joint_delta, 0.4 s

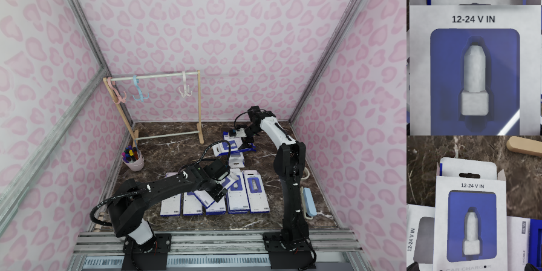R joints 10 136 128 -69 -27 -90, 487 -143 104, 11 48 -87, 96 18 21, 97. L joints -56 91 65 -42 -1 -7, 205 8 105, 22 -29 -93, -75 -66 3, 89. Camera -119 65 876, 64 -1 -77, -1 -100 0

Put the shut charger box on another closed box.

R500500500500500500501 L493392380444302041498
